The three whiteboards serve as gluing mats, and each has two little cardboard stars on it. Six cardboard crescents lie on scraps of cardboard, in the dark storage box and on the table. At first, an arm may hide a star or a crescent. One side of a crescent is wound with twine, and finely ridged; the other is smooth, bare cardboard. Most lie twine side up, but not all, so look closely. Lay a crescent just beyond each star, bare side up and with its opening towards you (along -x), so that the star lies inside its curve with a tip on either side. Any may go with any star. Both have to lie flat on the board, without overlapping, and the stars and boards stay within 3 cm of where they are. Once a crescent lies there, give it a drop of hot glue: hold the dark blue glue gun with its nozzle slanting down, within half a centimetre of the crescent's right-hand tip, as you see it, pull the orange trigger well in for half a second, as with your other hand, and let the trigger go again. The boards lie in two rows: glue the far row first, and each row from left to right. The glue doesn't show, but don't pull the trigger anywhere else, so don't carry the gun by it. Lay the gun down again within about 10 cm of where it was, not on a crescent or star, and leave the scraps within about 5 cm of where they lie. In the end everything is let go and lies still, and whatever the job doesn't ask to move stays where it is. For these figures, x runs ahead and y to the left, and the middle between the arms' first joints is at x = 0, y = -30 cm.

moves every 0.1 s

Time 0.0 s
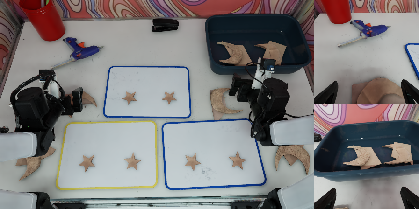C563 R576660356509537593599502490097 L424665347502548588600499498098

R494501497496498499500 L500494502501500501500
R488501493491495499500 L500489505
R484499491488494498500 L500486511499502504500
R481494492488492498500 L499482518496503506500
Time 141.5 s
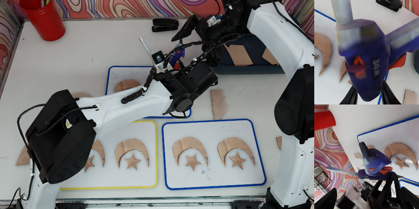C563 R519637362426567505562571466095 L511658347492572569589475537035

R518521496503499492500 L508513499502498504490
R516523496503500492500 L507514500503498504490
R515522498503500493500 L507514500503499504490
R515519500503501493500 L507512499503499504490
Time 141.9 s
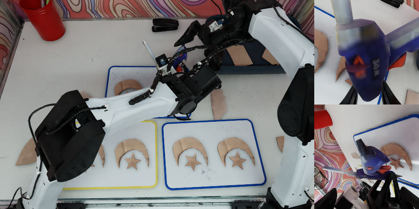C563 R521640360426567504562571466095 L513661347491572569589476538035

R515517501504501493500 L508510500504499503490
R514517500503500493500 L509509502504499502490
R515518498503500493500 L509510501504499502490
R513516498503500493500 L507508502504499502490
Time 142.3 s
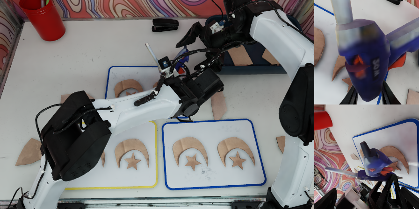C563 R522642361426567505562571467095 L514663346490572569590476537035

R512515498502501492500 L505506502504499502490
R511512499502501493500 L504503502504499502490
R511510499502501493500 L503503502504499502490
R510511498501501492500 L503503501504499502490
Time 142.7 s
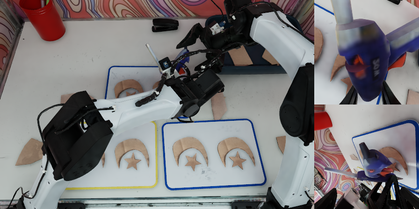C563 R523643361426567506562572468095 L515664346490572569590476537035

R511511497501501492500 L503503501503500502490
R510510498501501493500 L503503501503500502490
R509509499501501494500 L502502501
R507507501501501495500
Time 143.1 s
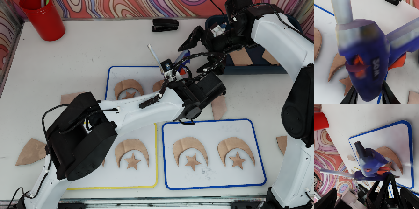C563 R525645360429570506565569468095 L516665347489570571590476537035

R504505501500500497500
R502502501
hold
hold
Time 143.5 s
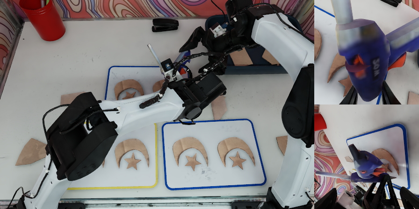C563 R526646360430571507566568469095 L516665347489569572590476537035

hold
hold
hold
hold
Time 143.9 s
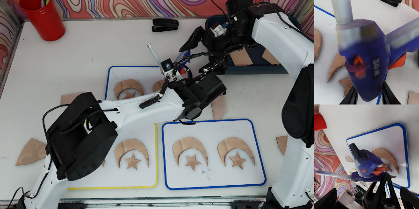C563 R526645360430571507567568469095 L516665347489569572590476537035

R499502500
R499503500
R499503500
R492514501500500500500 L500503499
R487523502 L501506499
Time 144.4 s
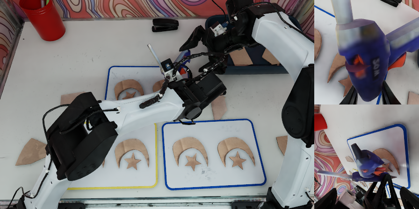C563 R526645361430571507566568469095 L516665347489569572590476537035

R486526502 L501507498
R484528501 L501509498
R484527502 L500510498
R486526503 L499511498
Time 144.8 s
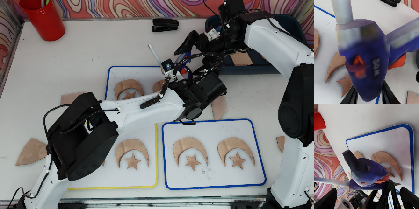C563 R522650361430571507566569470095 L516665347490569572590475537035

R489523502 L499510498
R491522502 L498510497
R492520501 L498510497
R492520501 L498511497
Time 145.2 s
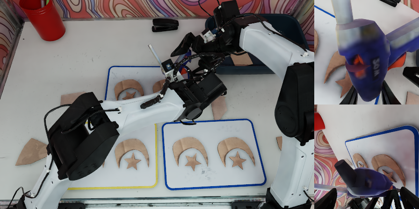C563 R520653362429570508566569470095 L517665347490568572589475537035

R491521500 L497511497
R491522499 L497512497
R493521499 L497511496
R495518498 L497511496
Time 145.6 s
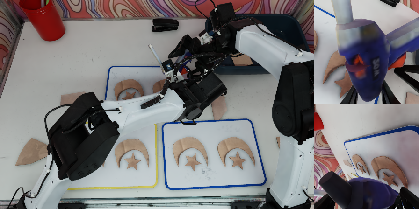C563 R518655362429570508566569470095 L517666347490568572589474537035

R497515499 L496512496498500502490
R498514498 L496511496498500502490
R498514498 L496510496498500502490
R497514498 L497507497
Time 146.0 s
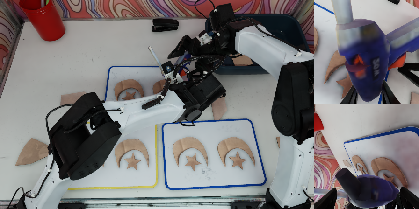C563 R517656362430570508566569470095 L516667347489569572590476537035

R498512498 L499503499
R498508499
R500503500
hold
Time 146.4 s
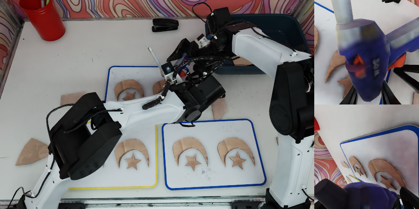C563 R517659362431572507567568469095 L516668347489569571590476537035

hold
hold
hold
R500499499500500500460
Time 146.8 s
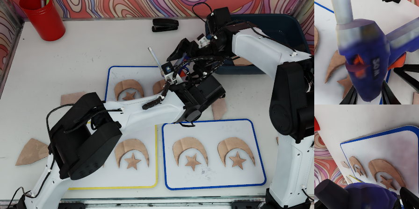C563 R517659362431572507567568469095 L516668347489569571590476537035

R500499499500500500460
R500499499500500500460
R498495500501499502473 L502501499
R499495499501500502481
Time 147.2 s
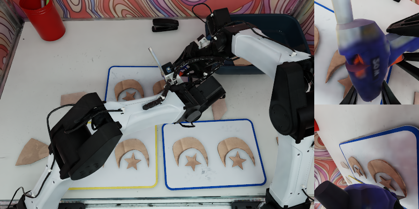C563 R517660362431572507567567468045 L516669346489569571590477537035

R500496499500500501485
R500497499500500501486
R500496499501500501486
R500496499
R499496500 L501498501
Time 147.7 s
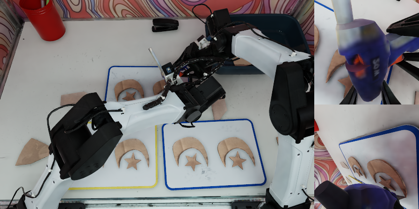C563 R517660362431572507567567468045 L516669346489570571590478537035

R499495500 L501498501
R499495500 L501497501
R499495500 L501497501
R499495500 L501497501
R499495500 L501497501
R499495500 L501497501
R499496500 L501497501
R499496500 L501497501
R499496500 L501498501
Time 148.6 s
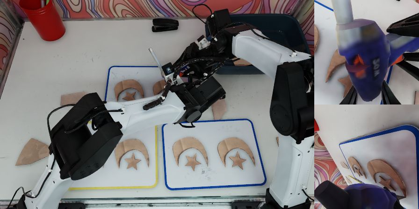C563 R517660362431572508566568468045 L516669346489570571590478537035

R499496500 L501498501
R499497500 L501498500
R499498500
R499498500
R499498500
R499498500
R499498500
R499498500
R499498500
R499498500
R499498500
R499498500
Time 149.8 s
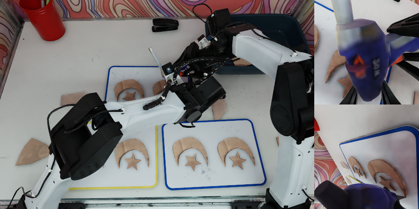C563 R517660362431572508567568469045 L516669346489569571590477537035

R499498500499499500536
R499497500500499500536 L501498500
R499494500500499500539 L501496500
R502495502501499498517 L499494500500501501490
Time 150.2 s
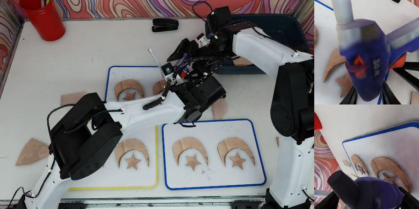C563 R516657361429570507565569469091 L517669346490569571589474538035

R509492501501500497508 L499491500
R516489501501500496500 L499488500501501501490
R524480500502500495500 L499486500501501501490
R529471500503500495500 L498484500501501501490
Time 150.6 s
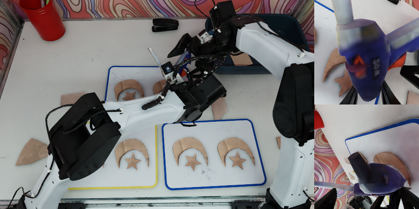C563 R518651361429570507566569469096 L517667347491569572588473538035

R528474500503500495500 L498484500501501501490
R527471498500500495500 L497471500
R524469495497499496500 L497458499500501502490
R511474486495499496500 L486456490500501503490
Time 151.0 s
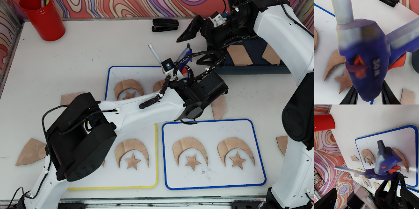C563 R523636362429570511565571472096 L518664347492569572588472538035

R498483477494498497500 L475459481499501504490
R493498474493499496500 L470473478499500506490
R483505472493499496500 L465488473497500507490
R479512472494500497500 L463500470497500508490
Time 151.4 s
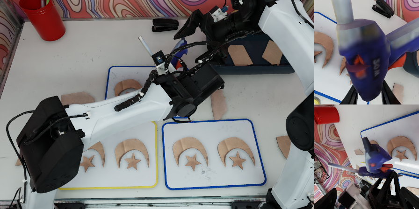C563 R519626354428569507565571473096 L511651341493569572588470538035

R482517478494501496500 L464506471497500509490
R480518482496502497500 L464502471498500507490
R478517486498503497500 L465498472499500506490
R481519488498504497500 L466498474499500506490
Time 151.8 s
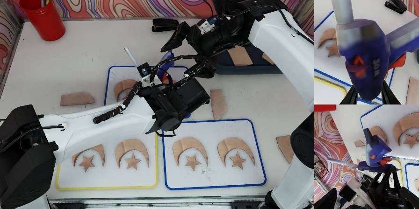C563 R511626345427568502565570471096 L502652333490571570589474538035

R478517488499504497500 L466498474499500505490
R477517489500504496500 L464501472499500506490
R480519492501504496500 L465504474499500507490
R479519491501505496500 L465504473499500507490
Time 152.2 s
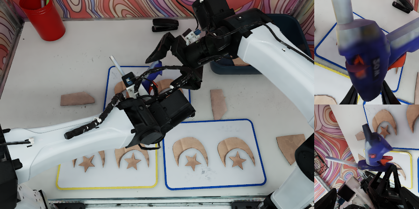C563 R501626336426567499564571470096 L493651325490572569589475539035

R478520491501505496500 L463504472499500507490
R480520494501506496500 L464504474499499507490
R477519493501505496500 L462504473499499508490
R476519492501506496500 L460504473499499508490
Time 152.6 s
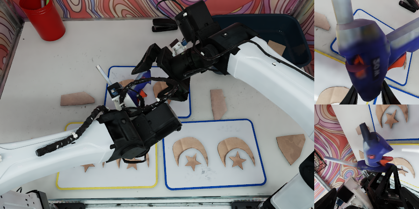C563 R492627327425566497563571469096 L484650316491573568588475539035

R480519495502506496500 L461506474499500509490
R478519493502506496500 L459505473499499510490
R476519493502506497500 L458505472499499510490
R478519495502506497500 L460507475499499510490
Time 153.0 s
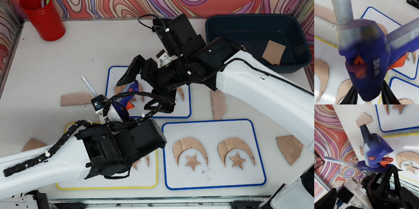C563 R483628319424565495563571469096 L475651308491574566588475540035

R476521493502506497500 L456509474499499511490
R475523494502507497500 L455510473499499511490
R478523496503507497500 L458511475499500511490
R476527496503507498500 L458513476500499512490
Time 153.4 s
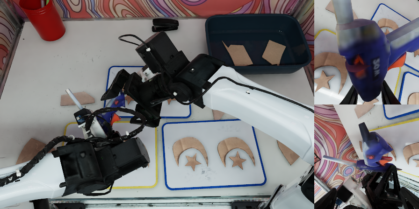C563 R475630312424565493563570468096 L467652301490575565589477540035

R475531499503507498500 L460516479500499512490
R475534501503507498500 L461518480500499512490
R481531506503507497500 L466513486500499511490
R486538512503507496500 L473513491501499511490
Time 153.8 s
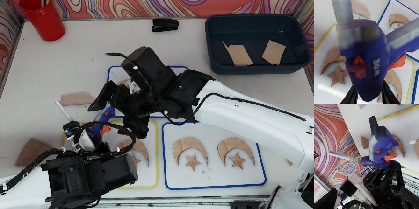C563 R467631306422562493561573468096 L459657294489576564588478541035

R490545516502507495500 L478514495501500511490
R492550516502507494500 L480517496501500511490
R494549514502506494500 L482515498501500511490
R494543514503506495500 L485512498501500510490
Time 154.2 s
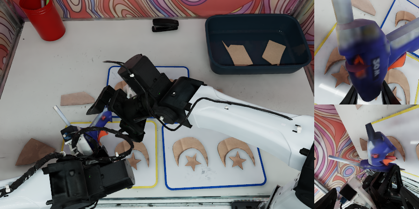C563 R465636306422562493560572466096 L457660293487576563588480542035

R495539514503506495500 L486511499501501510490
R495538515503505495500 L485512498501501510490
R496540514502505494500 L484512498501501510490
R497542513502505494500 L484512498501501510490
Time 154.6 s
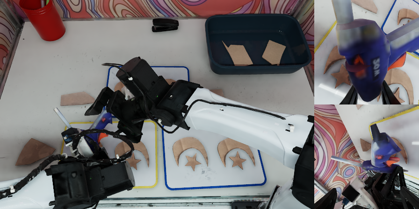C563 R464638306421561494559573466096 L456663292487577563588480543035

R498541512502505494500 L485509499501501510490
R499538512502505494500 L486507499501501510490
R499534513503505494500 L486505500501501510490
R500533514503505494500 L486505499501502510490
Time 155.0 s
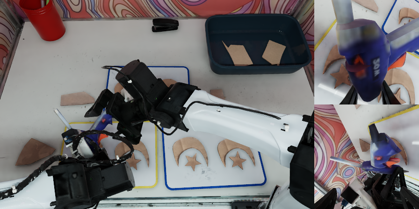C563 R463639305421561494559573466096 L457663292488577563588479543035

R501533513503505494500 L485505499501502511490
R501534513502505493500 L485505499501502511490
R502531511502504493500 L486503500501501510490
R502519509502503496500 L489501501501501508490
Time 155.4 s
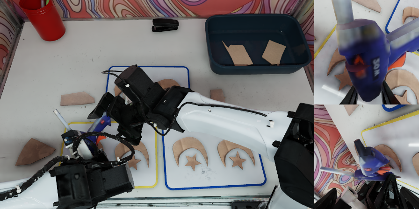C563 R463646307424564496561570464096 L455665292484576563589483542035

R501506506503502499500 L493499501501501505490
R500498504 L495500500501501503490
R500496502 L497500500
R500497500
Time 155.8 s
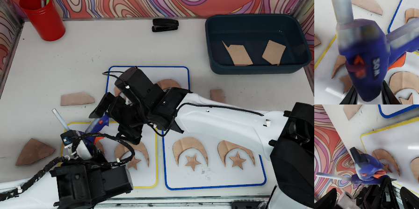C563 R463648309424565499562571465096 L453665292481574564590487541035

R501498500
R501498499
R501498499
R501498499
R501498499
R500498499
R500498499
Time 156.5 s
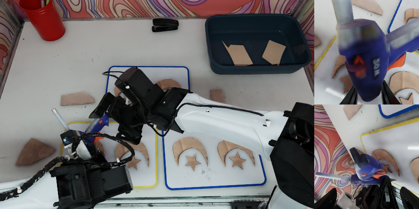C563 R463648309424565499562571465096 L452665292481574564590487541035

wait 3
R493509500499500500500 L501504501
R488517499498501500500 L501507502
R487518500 L500508502
R484524499 L501508502
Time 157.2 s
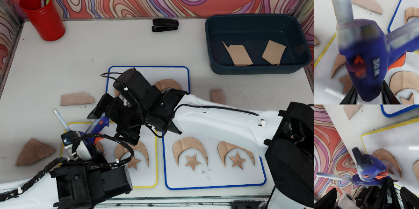C563 R462649309424565499561571466096 L453666292482574565590486541035

R484524500 L502507502
R484522501 L501506502
R485517502 L500505501
R486513503 L500505501
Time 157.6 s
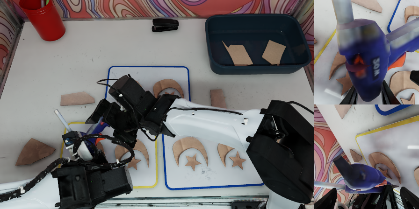C563 R459656308425566497562570464096 L453667292483574565591486540035

R486510503 L500505501
R485509503 L500505501
R485509503 L500505501
R484509503 L499505501
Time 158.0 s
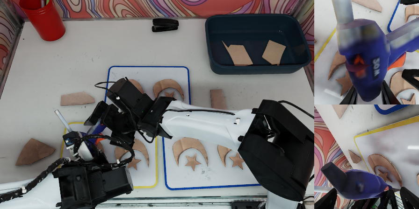C563 R457658307425566497562570464096 L453667292483574565591486540035

R486507504 L499504501
R488506504 L499504501
R491504504 L499503501
R491503503 L499503501
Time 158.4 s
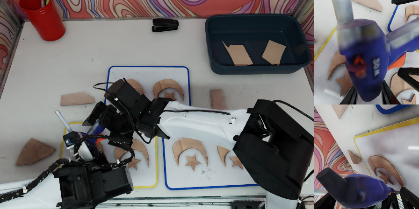C563 R456659308425566498562570464096 L453668292483574565591486540035

R492503503 L499503501
R492503503 L500502500
R493504502
R496503501
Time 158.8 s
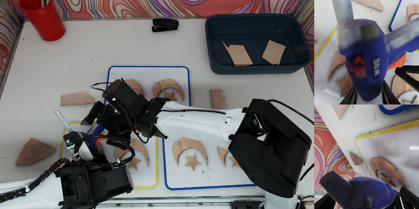C563 R454660308424565498562570464096 L453668293482574565590486541035

R498501500
hold
hold
hold
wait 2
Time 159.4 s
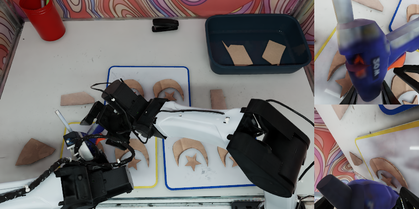C563 R454660308424565498561570464096 L453668293482574565590486541035

R501500500500500500460
R501500500500500500460
R501500500500500500460
R499496501501500502472 L501502499
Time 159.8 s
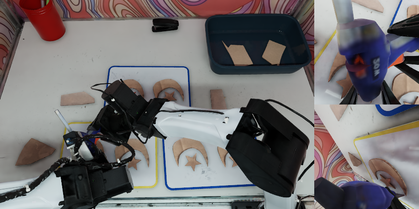C563 R454661309425566499562570463047 L452668293481574565591487540035

R500497500500499501481
R501498500500499501485
R501499500500499501485
R501499500500500500485
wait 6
R500498500501500500535 L501500499
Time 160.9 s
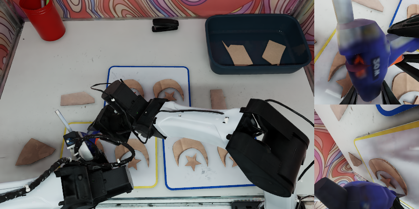C563 R454661308425566499562569463051 L453668293482574565590487541034

R500498500501500500535 L501499499
R500495501501500499539 L501498500500500499490
R501493502501500497517 L500495501501500499490
R508487503501500495509 L501492502503500498490
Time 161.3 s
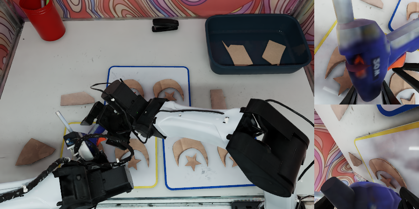C563 R454660309425566499562570464095 L454669292484576563590484541034

R514481505502501494500 L501490503504500498490
R523473502502501492500 L501489504504500497490
R529464502502501491500 L501488504505500497490
R527467503502501492500 L500489504504500497490
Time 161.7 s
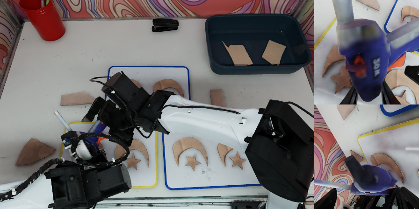C563 R458651309427569499565568466095 L455666292490576565588477541034

R533464502501502495500 L505480503503501501490
R541464499498503496500 L509471502502503505490
R550473498497504497500 L520471502501503507490
R554485495496504498500 L528477502501503507490
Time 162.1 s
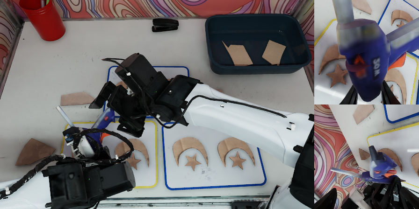C563 R468637311426567505561571466095 L460660293491576565589477539034

R555500492495502497500 L529487501501503509490
R552510491494501497500 L530492500501502508490
R550512491494501499500 L534493501501502507490
R543510491495500500500 L532493501502502506490
